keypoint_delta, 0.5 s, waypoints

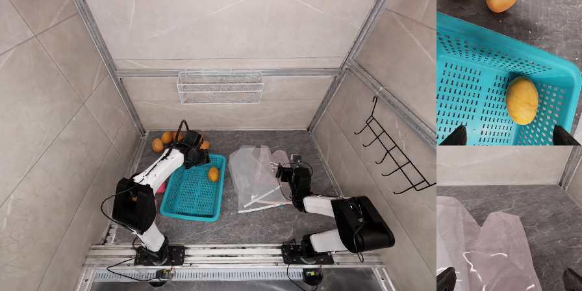R 357 757 504, 13 32 94, 99 -5 -12, 92. L -92 719 507, 21 89 41, 95 -29 14, 75. Camera 879, 0 76 65, 100 1 0

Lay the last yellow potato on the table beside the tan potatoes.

R500500500 L529495472512490500507502500
